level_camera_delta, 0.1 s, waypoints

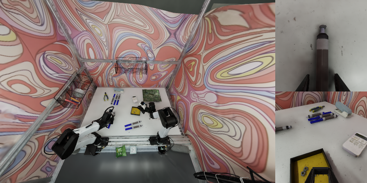R 35 831 469, -84 32 44, 47 3 88, 24. L -278 904 356, 8 83 55, 99 1 -15, 39. Camera 921, 2 75 66, 100 -3 0

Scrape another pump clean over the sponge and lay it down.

R500500499500501499476 L503499502500502499461
